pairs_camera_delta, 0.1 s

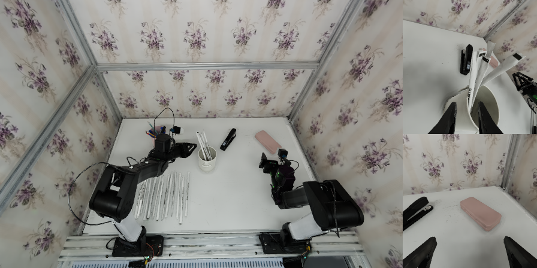R 356 112 900, 12 -64 76, 99 12 -5, 84. L -44 60 898, 74 -23 63, 64 -4 -77, 26. Camera 877, 0 -65 -76

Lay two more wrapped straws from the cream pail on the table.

R: position x=+0 y=+0 z=+0 | L: position x=-1 y=-24 z=-11 rotation rx=+5.1 ry=+0.7 rz=-3.0 grip=+1
